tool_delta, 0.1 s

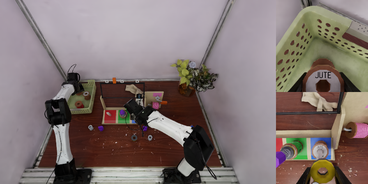R -3 730 435, -3 77 63, 100 3 0, 39. L -507 841 711, -30 81 51, 85 -1 52, 53. Camera 900, -1 77 63, 100 1 0

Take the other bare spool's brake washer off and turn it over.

R485535490503496491461 L500500500500500500460
